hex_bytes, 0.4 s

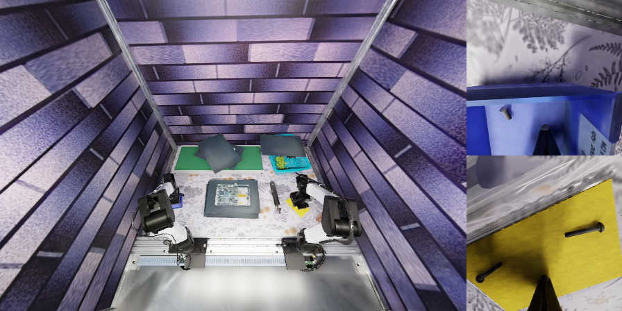R 378 902 311, 1 100 -6, 21 -6 -98, 2. L -400 904 353, -24 97 7, -19 -12 97, 2. Camera 920, -1 78 63, 100 2 0

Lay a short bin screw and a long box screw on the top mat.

7FA8095797F97FE801FFF80F7FD586810801803FFF
